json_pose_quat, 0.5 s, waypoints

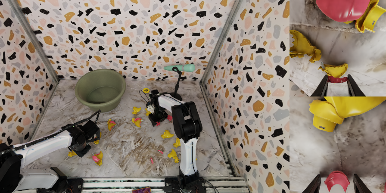R 353 -189 17, -2 0 -100, 54 -84 -1, 54. L 170 248 45, 16 28 -95, -58 -75 -32, 31. Camera -161 -72 876, 65 -4 -76, -2 -100 3
{"right": {"position": [0.353, -0.189, 0.017], "rotation": [0.001, -0.960, -0.280, 0.009], "gripper": 0.054}, "left": {"position": [0.170, 0.248, 0.045], "rotation": [0.160, -0.935, 0.316, -0.032], "gripper": 0.031}}

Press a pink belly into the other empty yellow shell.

{"left": {"position": [0.172, 0.248, 0.042], "rotation": [0.157, -0.937, 0.312, -0.027], "gripper": 0.000}}
